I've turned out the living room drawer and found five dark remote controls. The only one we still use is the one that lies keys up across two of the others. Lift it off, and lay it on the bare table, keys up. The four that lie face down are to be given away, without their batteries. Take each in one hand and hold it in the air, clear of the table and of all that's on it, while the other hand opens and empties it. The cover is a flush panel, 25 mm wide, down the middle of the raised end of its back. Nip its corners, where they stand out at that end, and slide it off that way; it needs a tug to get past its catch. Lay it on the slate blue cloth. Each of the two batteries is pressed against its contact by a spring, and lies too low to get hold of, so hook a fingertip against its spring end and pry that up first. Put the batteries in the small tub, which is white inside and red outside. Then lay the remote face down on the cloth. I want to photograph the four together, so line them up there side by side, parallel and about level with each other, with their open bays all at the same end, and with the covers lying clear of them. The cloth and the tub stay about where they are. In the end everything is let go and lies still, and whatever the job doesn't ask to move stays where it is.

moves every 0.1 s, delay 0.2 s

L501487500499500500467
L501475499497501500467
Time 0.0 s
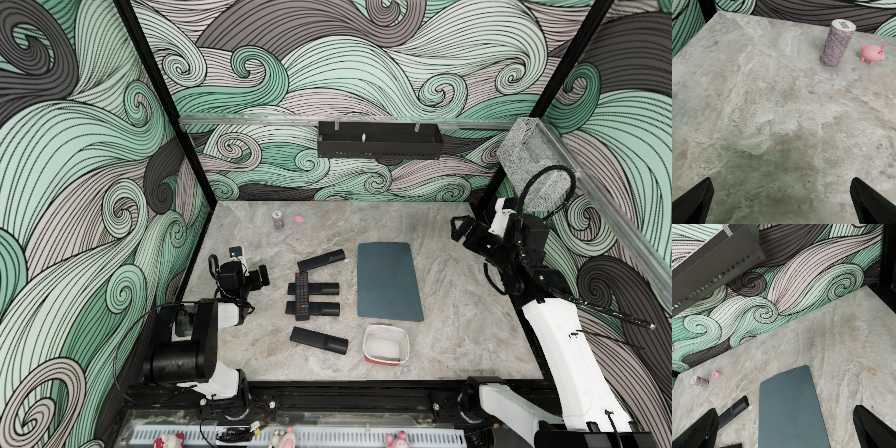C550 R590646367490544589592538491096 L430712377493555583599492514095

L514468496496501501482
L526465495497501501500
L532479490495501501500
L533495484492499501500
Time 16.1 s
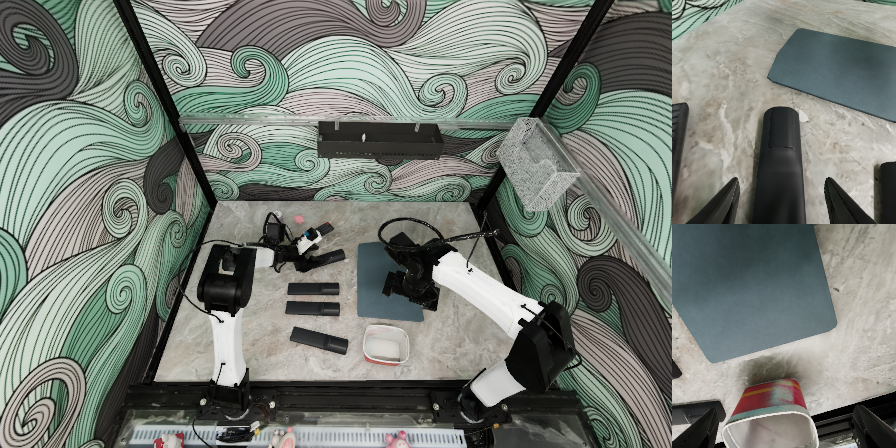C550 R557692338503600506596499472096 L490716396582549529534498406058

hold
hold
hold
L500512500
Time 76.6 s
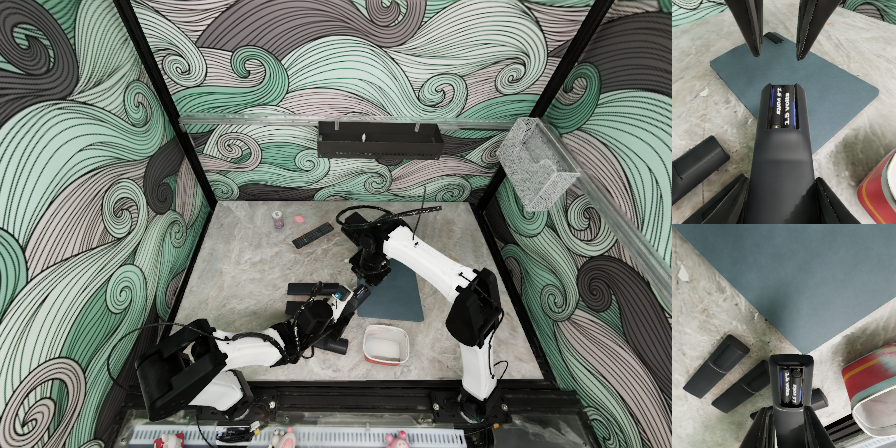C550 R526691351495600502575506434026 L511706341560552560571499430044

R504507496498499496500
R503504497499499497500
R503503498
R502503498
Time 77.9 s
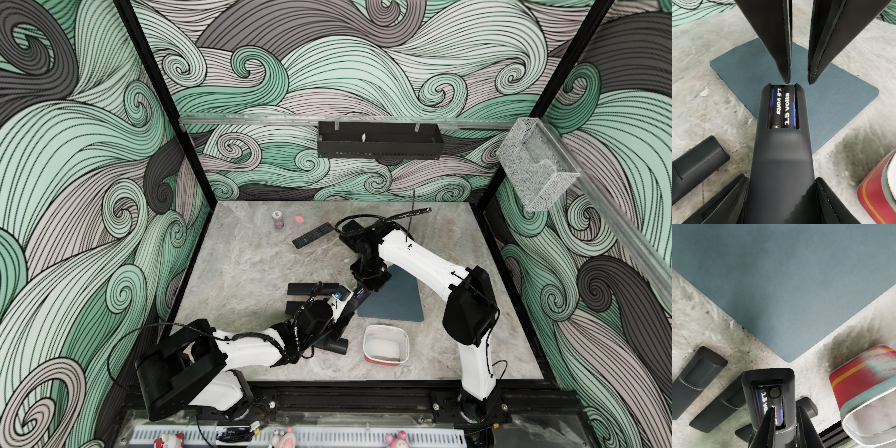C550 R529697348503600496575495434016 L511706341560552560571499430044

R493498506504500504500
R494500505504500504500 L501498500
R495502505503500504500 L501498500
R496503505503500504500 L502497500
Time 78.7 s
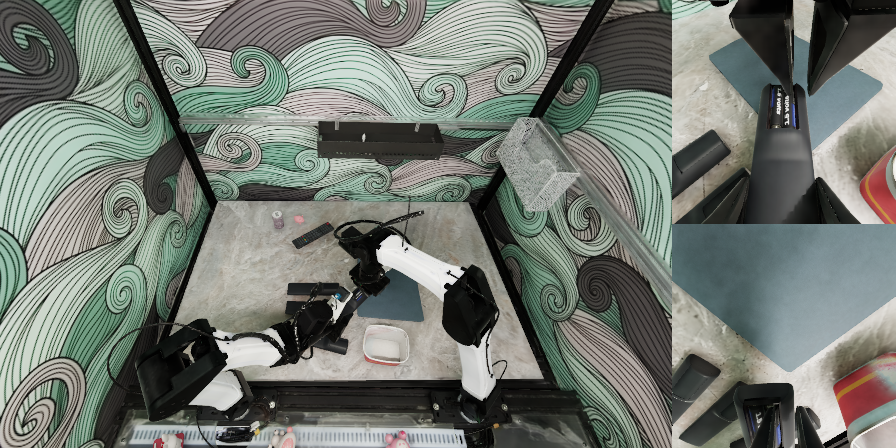C550 R529702348502600497575496434016 L510708341559554560571500430044

R497494504503501503500 L503494502
R496494504503500503500 L503494502
R497494504503500503500 L503494502
R497495504502500503500 L503494501
R498495503502500503500 L503495501
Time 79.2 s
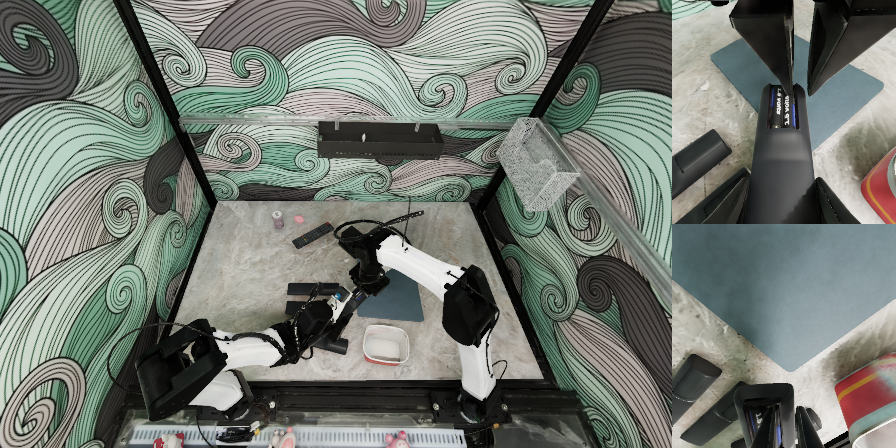C550 R528701348502600498575497434016 L510708341559554560572500430044

R499497501 L503496501
L502498500
hold
hold
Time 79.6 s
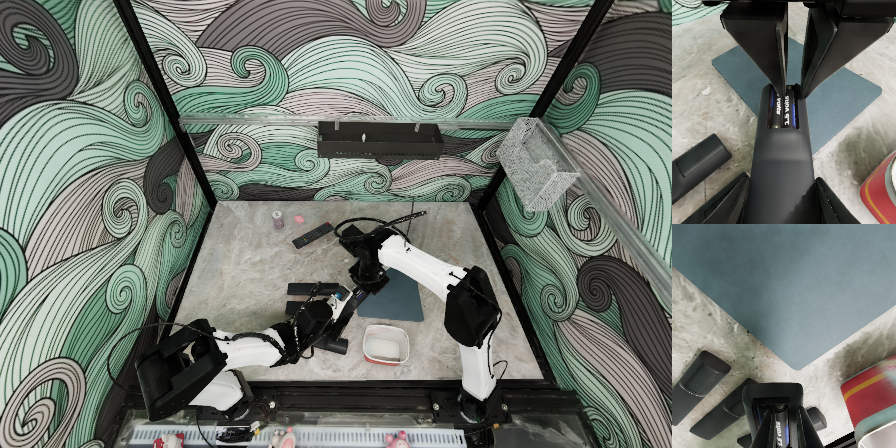C550 R527700349499600500575501434016 L510706342559552561572500430044

hold
R500500498499500500495
R500500498499500500495
R500500498499500500494
R500500499499500500495
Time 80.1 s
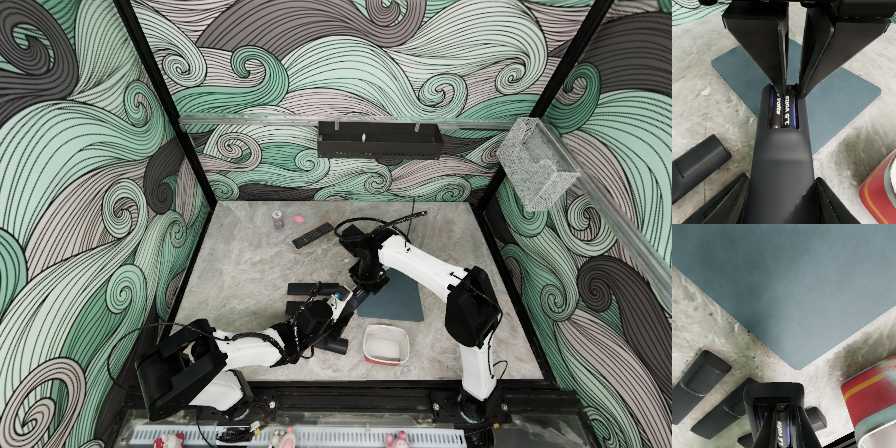C550 R527700349499600500575501434012 L510706341560552561572500430044

R501500499499500500495
R500501500499500500495
hold
R498500501
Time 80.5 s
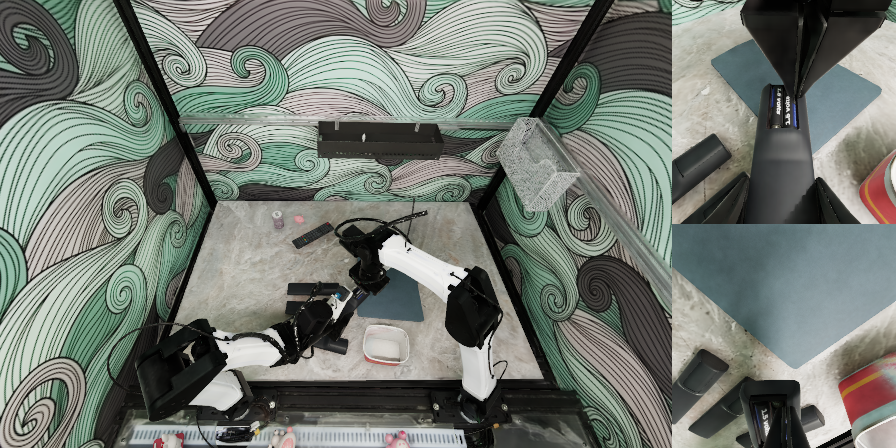C550 R528700348500600499575500434001 L510707341559553561572500430044

R498500501
R498500501
R498500502
R499500502
R499500502
R499500502
R499501502
R499501502
R498501502
R498501501
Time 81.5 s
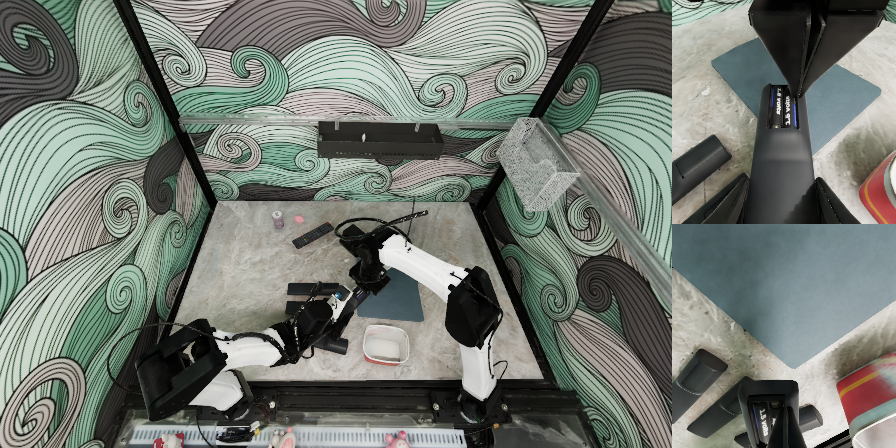C550 R528700348500600499576500435000 L510706342560552561572500430044

R498502501
R498502501
R499502501
R499502500
R500502500
R499495500500501499540
R499488501500501499540
R500478501500500499532
R506470497499500497509 L497504499
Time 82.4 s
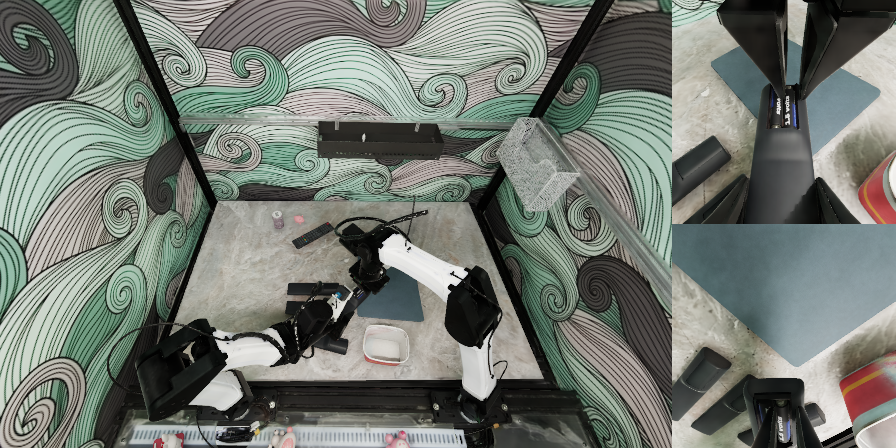C550 R526699350497600500575502434039 L511705342560551561571499430044

R510477493498477496505 L496507498
R512487490498454494500 L495508497498499503490
R514498489498434493500 L496508497498499503490
R512499490498424494500 L495508498499499503490
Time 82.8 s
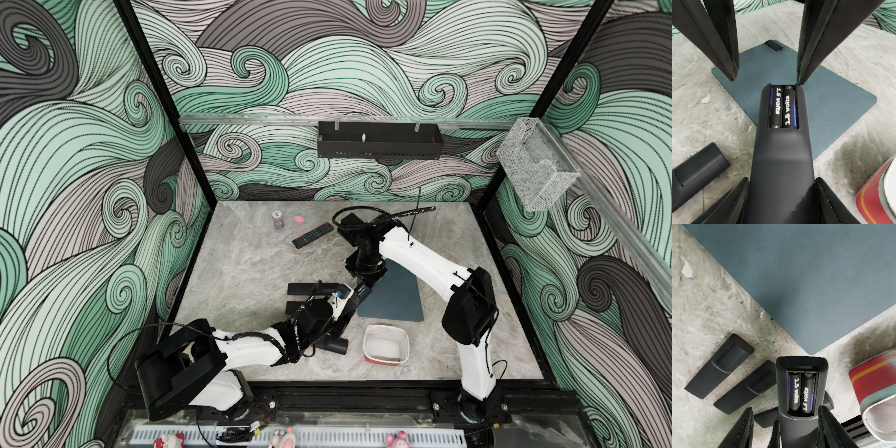C550 R525692352495600502583506445047 L512704342561550561571499430044

R511499493499418495500 L495508497499499503490
R510499493499416495500 L496507498
R507499493503433499500 L496507498
R505499492506450504500 L496506498
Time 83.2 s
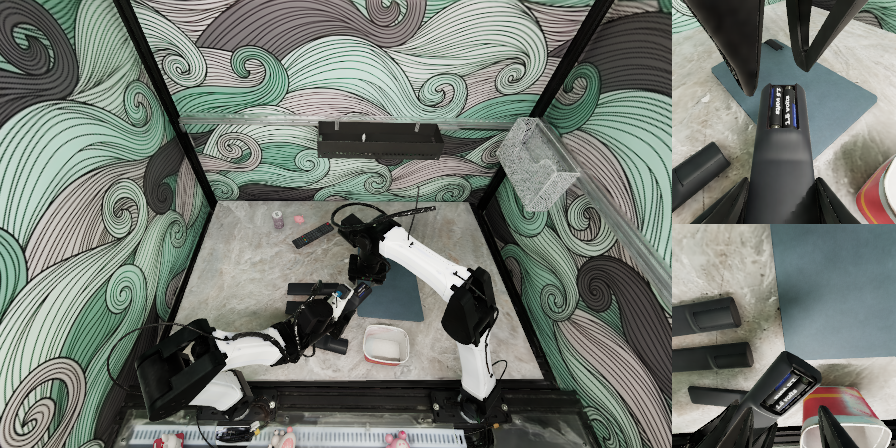C550 R527692352496600500599504513047 L511705342561550561572499430044

R503498491507465509500 L497505498
R500490492509472514500 L498504499
R495483497511476518500
R494484499511479519500
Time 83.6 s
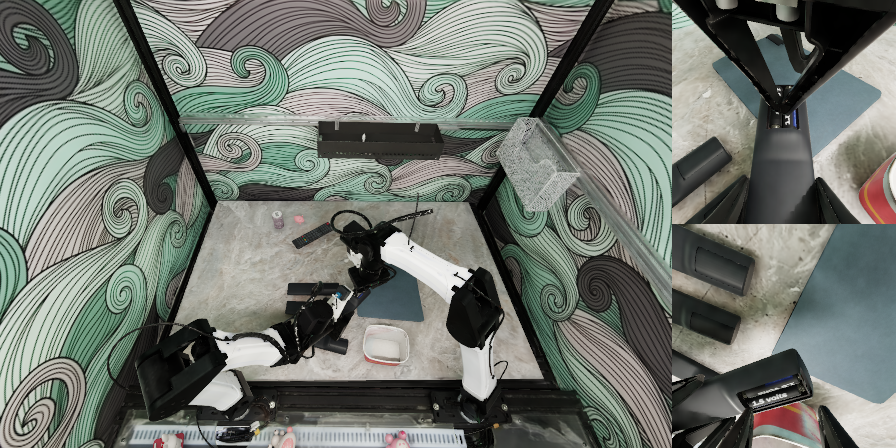C550 R529696351493600499585507552047 L510706342559552562572500431044

R494487499509480519500
R494489498508480519500
R493489497507480520500
R492488495507480521500
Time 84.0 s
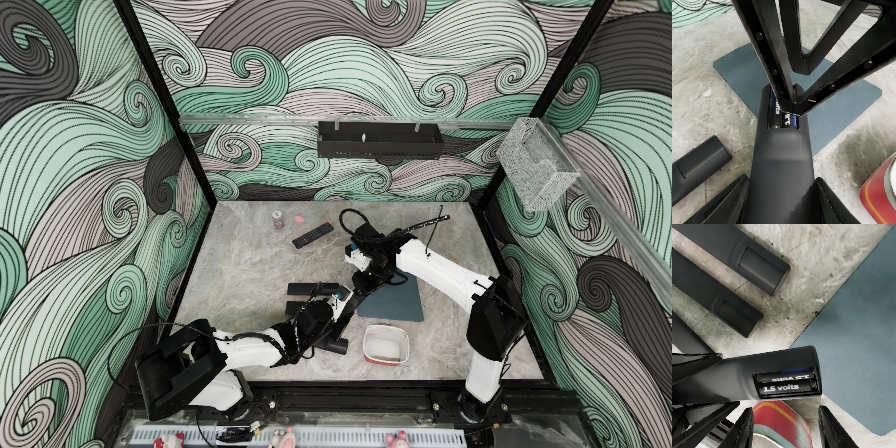C550 R528696350476597502573517566047 L510706342559552562572500431044

R493487496506484516500
R494486497506489511500
R496486498505492507500
R499488497504495504500
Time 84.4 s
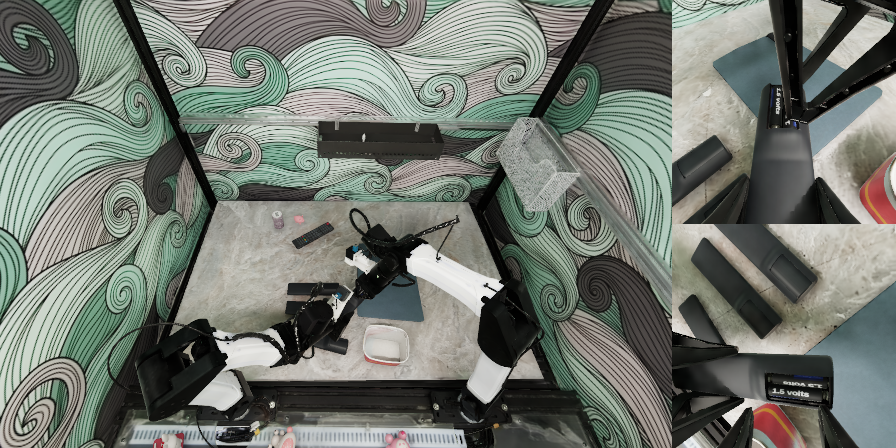C550 R526697351462593500561525575047 L510706342559552562572500431044

R502489496503496503500
R503490496503497503500
R503491497503498502500
R502494498
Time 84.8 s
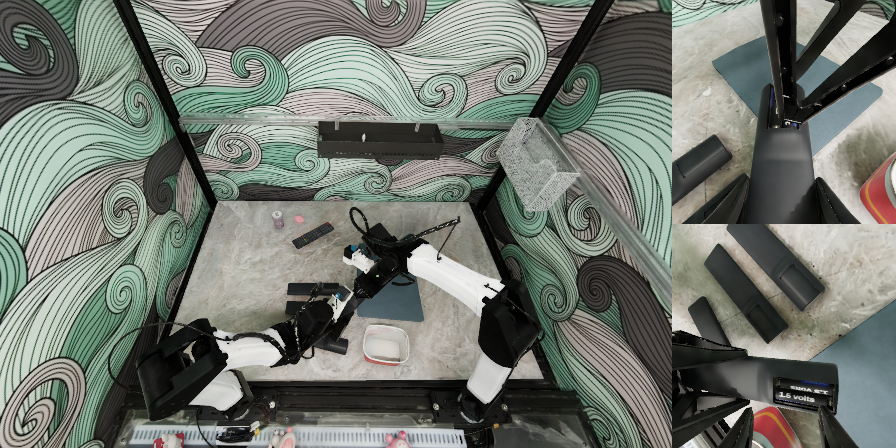C550 R526695350460591501558525578047 L510706342559552562572500431044

hold
R501502500
R501502500
R501502500
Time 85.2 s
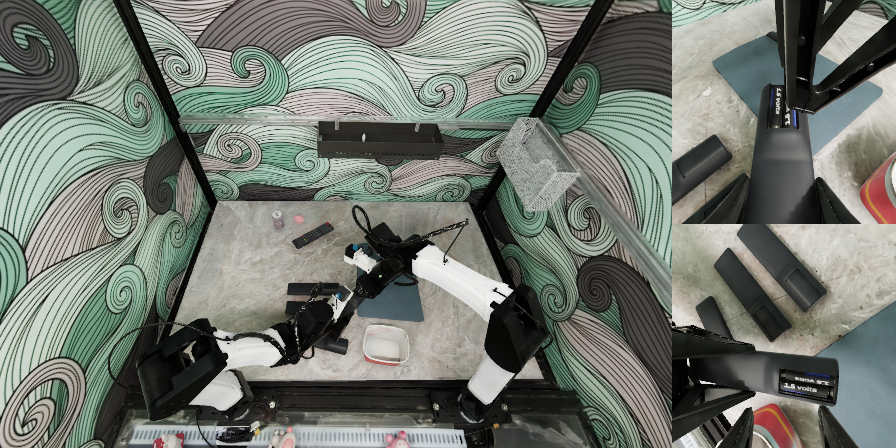C550 R526694350458591502557524579047 L510706342559552562572500431044

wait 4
R500507504
R500512508
R500512507
R500516506
R499518503
R499519502
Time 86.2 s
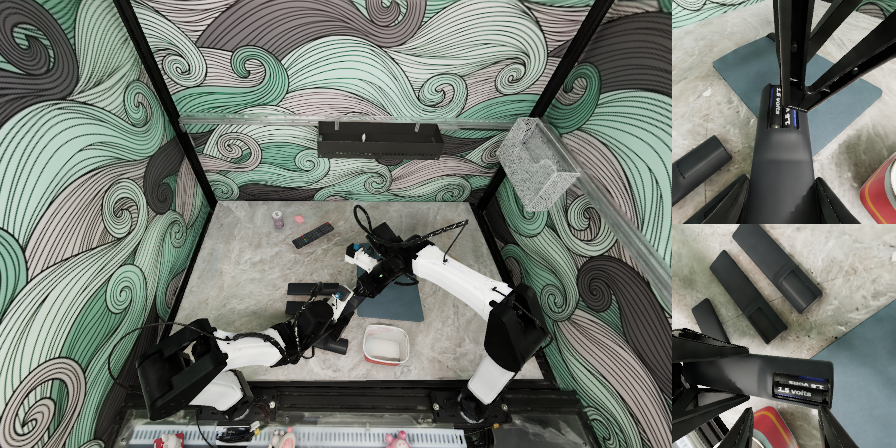C550 R526695351458591503557524578047 L510706342559552562572500431044

R500517502
R500515503
R500515504500499498500
R500515504502499497500
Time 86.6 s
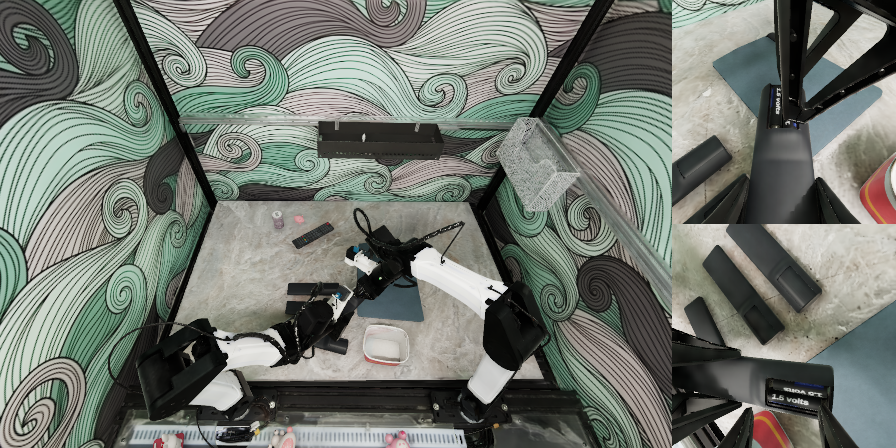C550 R527698351458591503557524578047 L510706342559552562572500431044

R500515505503499495500
R501514505504499494500
R501511505503500495500
R500510503502500496500
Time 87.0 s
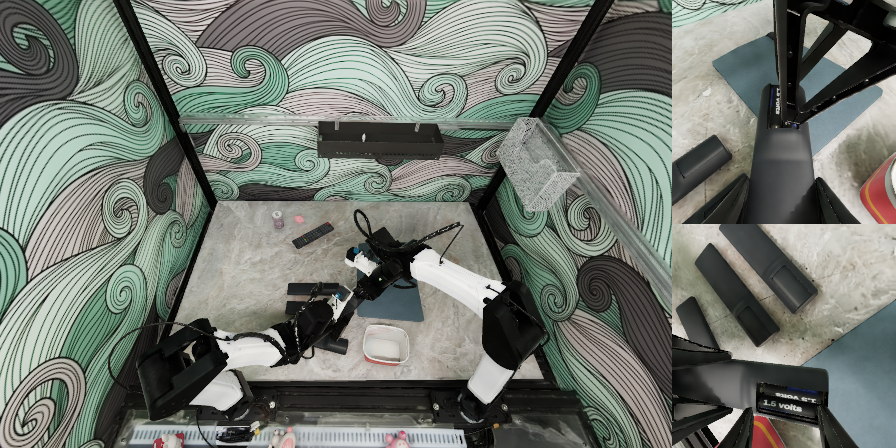C550 R527700353459591505558521579047 L510706342559552562572500431044

R500509500500499496500
R499509499500499497500
R499508499499499497500
R499507499
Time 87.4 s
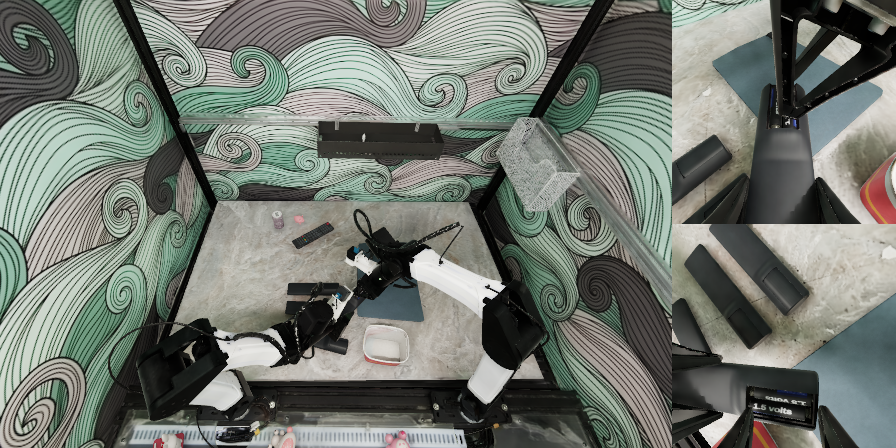C550 R528701354461592507559519579047 L510706342559552562572500431044

R499505499
hold
hold
hold
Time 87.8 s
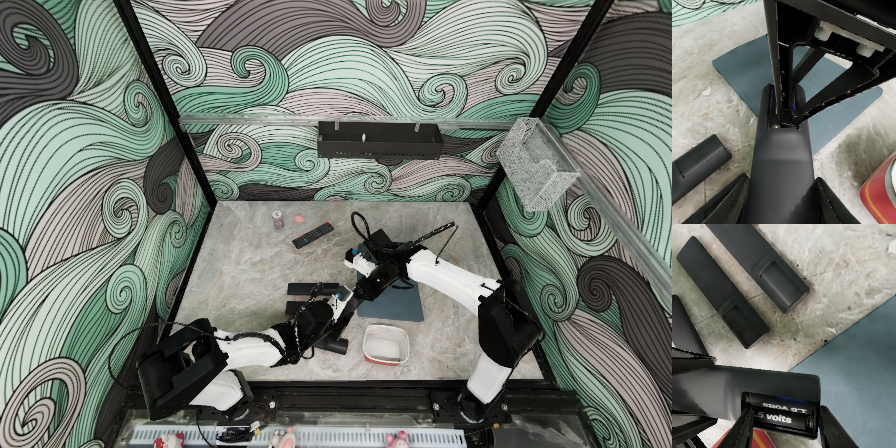C550 R528702353462592506558518579047 L510707341559552561572500431044

R500492501499500501500
R501485501497500502500
R501478501496500504500
R500473500495500506500
R500479496495500505500
R499484493496500504500
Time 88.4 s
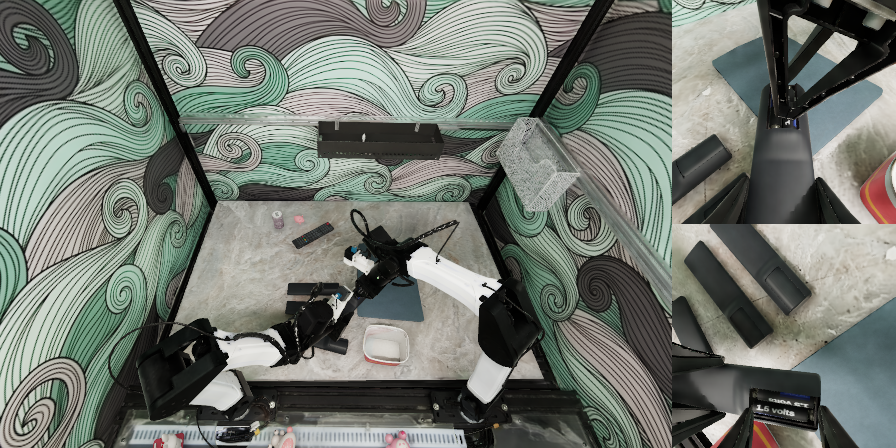C550 R527698354461592505557520580047 L510706341559552561572500431044

R499489491496500503500
R498492491497500503500
R497493493498501503500
R496493494499501503500
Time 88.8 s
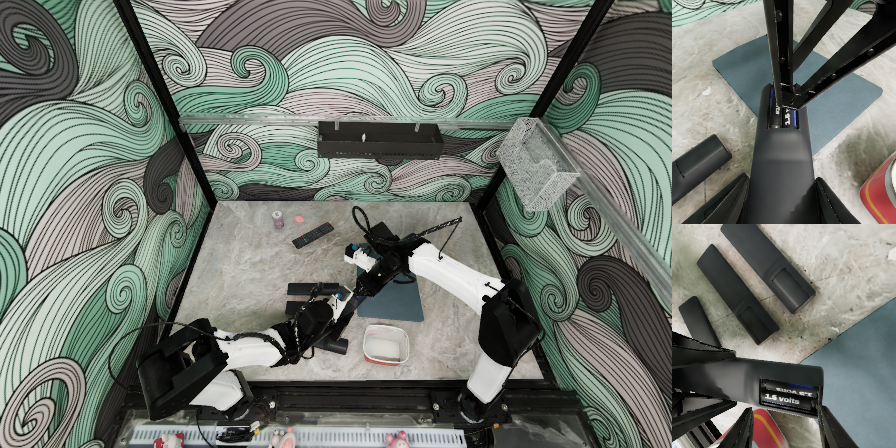C550 R527697353461592502557522579047 L510706341559552561572500431044

R497493494499501503500
R498493495499501503500
R499493497499502503500
R499493497499502503500
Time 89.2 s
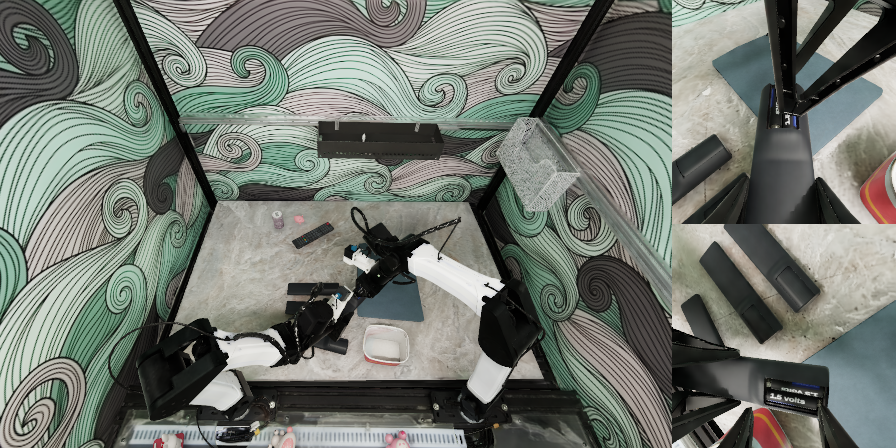C550 R526697352461592502556522579047 L510706341559552561572500431044

R499492497499502503500
R499493497499501503500
R500493497
R500494498
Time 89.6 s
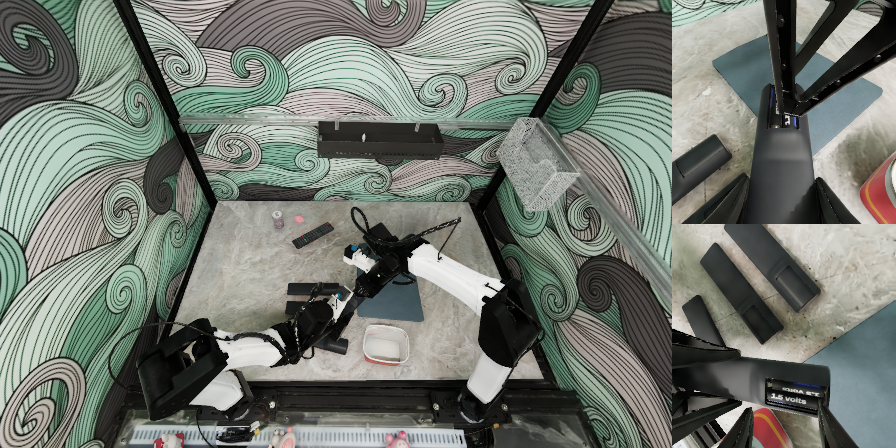C550 R526697352460592501557524579047 L510706341559552561572500431044

R501497499
hold
hold
hold
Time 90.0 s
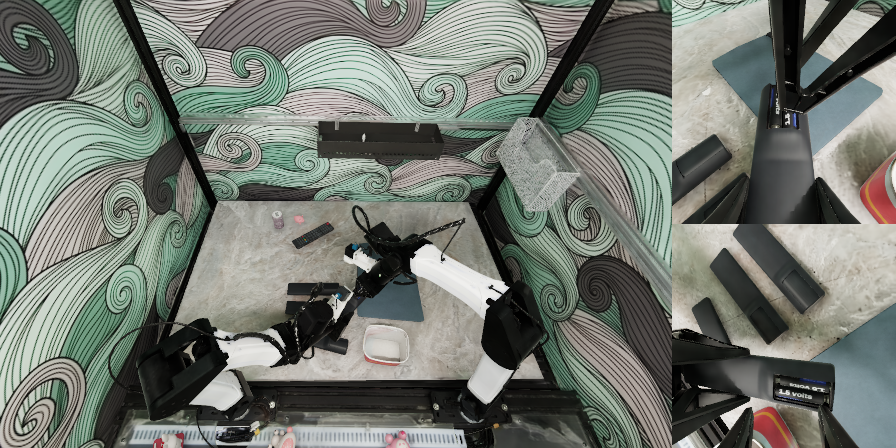C550 R526695351458591502557525579047 L510706341559552561572500431044

hold
R500505501
R500510501
R500514501
R499515503
R498510505
R497508506
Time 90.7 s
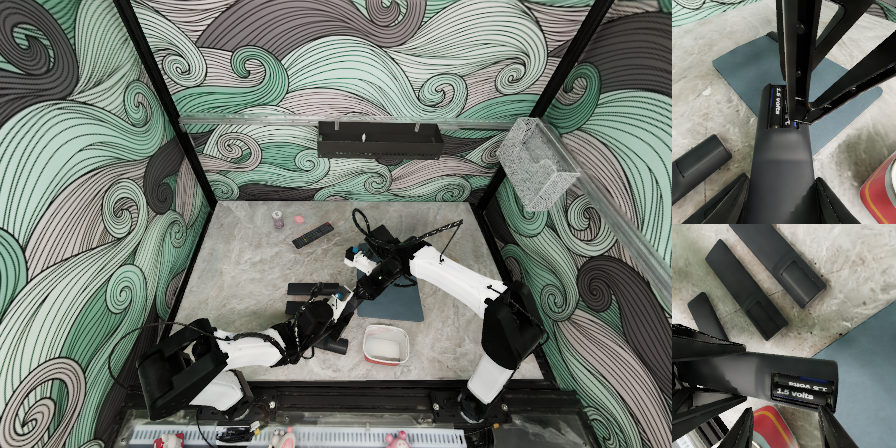C550 R527698350459591500557525578047 L510706341559552561572500431044

R497508506
R498510505
R499511506
R500510506
